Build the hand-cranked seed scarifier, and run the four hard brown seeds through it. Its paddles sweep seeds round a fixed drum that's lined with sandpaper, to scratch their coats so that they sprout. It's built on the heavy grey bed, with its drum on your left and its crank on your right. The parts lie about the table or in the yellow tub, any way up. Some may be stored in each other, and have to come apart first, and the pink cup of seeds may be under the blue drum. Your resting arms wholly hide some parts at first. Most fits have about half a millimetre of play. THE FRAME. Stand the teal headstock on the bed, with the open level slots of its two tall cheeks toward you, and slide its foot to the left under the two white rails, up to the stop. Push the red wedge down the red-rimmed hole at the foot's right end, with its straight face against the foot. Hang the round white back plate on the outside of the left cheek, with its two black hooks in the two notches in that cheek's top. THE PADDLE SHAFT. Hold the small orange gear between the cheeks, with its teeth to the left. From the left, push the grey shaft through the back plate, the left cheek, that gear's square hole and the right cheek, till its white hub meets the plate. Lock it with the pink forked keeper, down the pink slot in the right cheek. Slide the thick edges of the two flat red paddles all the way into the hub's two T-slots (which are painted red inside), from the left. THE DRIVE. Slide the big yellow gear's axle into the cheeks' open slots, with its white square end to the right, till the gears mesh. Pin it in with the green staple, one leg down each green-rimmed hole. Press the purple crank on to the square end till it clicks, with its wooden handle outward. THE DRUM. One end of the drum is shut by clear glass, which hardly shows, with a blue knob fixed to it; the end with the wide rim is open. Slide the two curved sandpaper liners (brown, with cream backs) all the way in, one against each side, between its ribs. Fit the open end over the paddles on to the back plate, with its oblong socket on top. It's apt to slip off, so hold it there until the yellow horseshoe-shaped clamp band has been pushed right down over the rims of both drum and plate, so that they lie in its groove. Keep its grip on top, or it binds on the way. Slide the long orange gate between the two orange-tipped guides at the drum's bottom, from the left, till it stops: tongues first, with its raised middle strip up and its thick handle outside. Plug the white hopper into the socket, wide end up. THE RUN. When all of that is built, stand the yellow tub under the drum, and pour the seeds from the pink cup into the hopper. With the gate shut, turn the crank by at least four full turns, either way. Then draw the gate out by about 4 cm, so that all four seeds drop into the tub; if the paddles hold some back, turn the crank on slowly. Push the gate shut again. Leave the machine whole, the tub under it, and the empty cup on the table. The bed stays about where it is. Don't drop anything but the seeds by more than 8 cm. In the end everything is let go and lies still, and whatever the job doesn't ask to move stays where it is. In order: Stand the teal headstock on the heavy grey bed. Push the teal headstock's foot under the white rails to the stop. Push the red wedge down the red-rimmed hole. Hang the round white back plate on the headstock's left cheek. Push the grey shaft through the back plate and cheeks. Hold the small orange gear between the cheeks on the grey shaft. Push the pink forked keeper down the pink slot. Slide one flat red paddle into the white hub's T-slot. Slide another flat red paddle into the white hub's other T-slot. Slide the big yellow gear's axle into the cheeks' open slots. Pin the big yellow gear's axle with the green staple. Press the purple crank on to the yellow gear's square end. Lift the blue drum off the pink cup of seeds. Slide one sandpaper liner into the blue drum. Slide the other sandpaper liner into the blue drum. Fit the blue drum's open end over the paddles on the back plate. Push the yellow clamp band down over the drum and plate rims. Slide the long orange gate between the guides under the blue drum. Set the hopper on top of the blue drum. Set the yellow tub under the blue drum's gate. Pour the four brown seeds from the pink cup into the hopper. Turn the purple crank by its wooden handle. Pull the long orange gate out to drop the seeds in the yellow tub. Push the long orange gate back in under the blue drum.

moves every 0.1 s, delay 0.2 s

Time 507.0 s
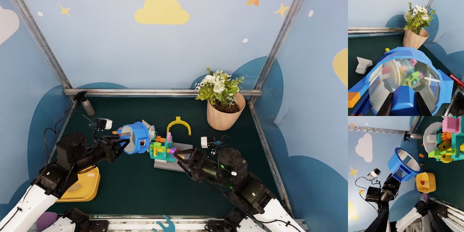C551 R504647322416524548523597491057 L458652342568530567573463442030

R500484503491512509500 L523439477526513477490
R501486503492511508500 L525445479526514475490
R500486501495508507500 L528460486525513477490
R501487501498506506500 L526467492523512479490
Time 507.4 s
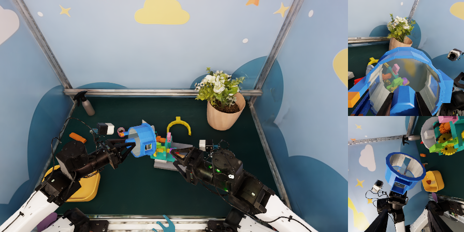C551 R501644321419526553515596476057 L465648337578513561561461431030

R503489502500504505500 L519464498523509481490
R502489500501502504500 L514458497523507481490
R502489499501501503500 L511450493523507482490
R502489499502501503500 L509450491522507483490
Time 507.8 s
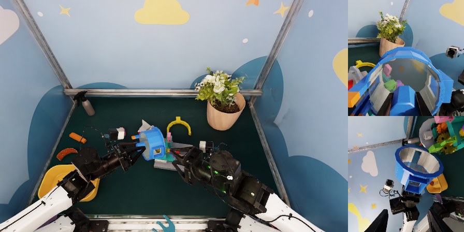C551 R501643322421526556511595471057 L473657339583505555552459425030

R501490498502500503500 L511452492521507485490
R500493498 L511451491520507485490
R500495498 L511456490519508487490
R499496499 L511461489517508488490
